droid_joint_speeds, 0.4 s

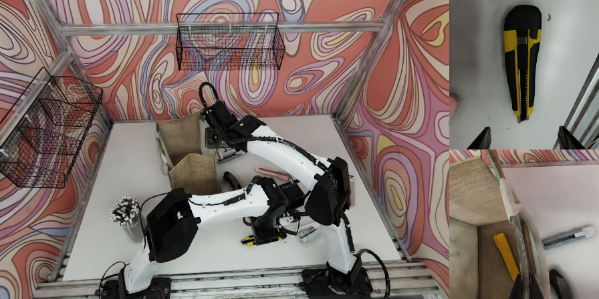R joints 45 121 118 -48 16 35, 426 51 219, 63 24 -74, 13 -97 -20, 7. L joints -69 121 101 -70 1 11, 140 -80 81, -2 -1 -100, -99 -17 2, 63. Camera -110 46 827, 62 -3 -78, -5 -100 0

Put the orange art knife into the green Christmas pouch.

[0.00, 0.00, 0.00, 0.00, 0.00, 0.00, 0.99, 0.01, 0.00, -0.01, 0.00, 0.02, 0.00, 0.31]
